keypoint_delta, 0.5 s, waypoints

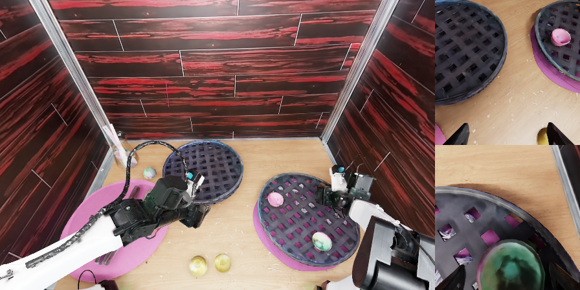R 414 718 432, 7 73 68, 99 1 -11, 82. L -77 590 325, 47 68 56, 81 -9 -58, 76. Camera 796, -2 71 70, 100 3 0

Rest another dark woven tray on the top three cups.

R427434511516533440422508508 L444505452500510482502502500
